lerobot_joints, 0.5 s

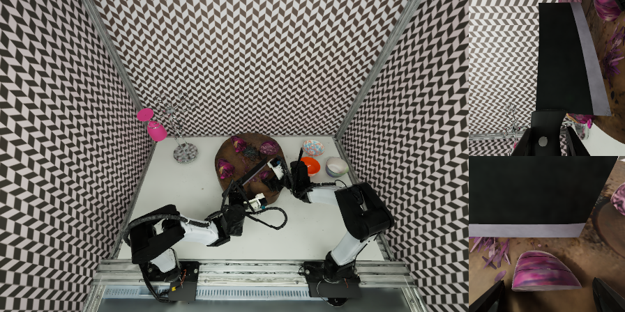R joints 18 99 42 24 -25 -15, 393 -100 90, 58 63 -51, 73 -68 0, 80. L joints -65 91 30 56 -60 86, 287 47 185, 99 -8 -7, -7 2 -100, 31. Camera -112 46 882, 62 2 -78, 1 -100 -2
{"right_j1.pos": 18.4, "right_j2.pos": 98.8, "right_j3.pos": 42.1, "right_j4.pos": 24.0, "right_j5.pos": -24.9, "right_j6.pos": -15.3, "right_grip.pos": 85, "left_j1.pos": -65.1, "left_j2.pos": 91.2, "left_j3.pos": 30.1, "left_j4.pos": 56.3, "left_j5.pos": -59.7, "left_j6.pos": 86.3, "left_grip.pos": 33}

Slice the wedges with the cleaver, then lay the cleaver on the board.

{"right_j1.pos": 18.4, "right_j2.pos": 98.7, "right_j3.pos": 42.1, "right_j4.pos": 23.7, "right_j5.pos": -24.8, "right_j6.pos": -15.3, "right_grip.pos": 85, "left_j1.pos": -65.6, "left_j2.pos": 91.4, "left_j3.pos": 31.5, "left_j4.pos": 55.7, "left_j5.pos": -60.4, "left_j6.pos": 86.2, "left_grip.pos": 0}
